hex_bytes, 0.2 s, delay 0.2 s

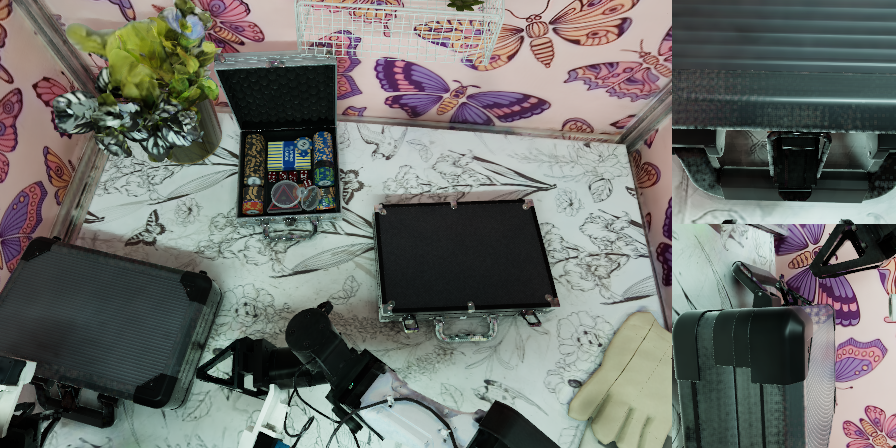R -175 664 62, -96 25 -10, -26 -96 9, 82. L -434 678 13, 9 88 47, 98 2 -21, 42. Camera 775, -1 91 42, 100 1 0

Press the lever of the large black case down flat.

80080080080080080022A8058047FD8008008008F1
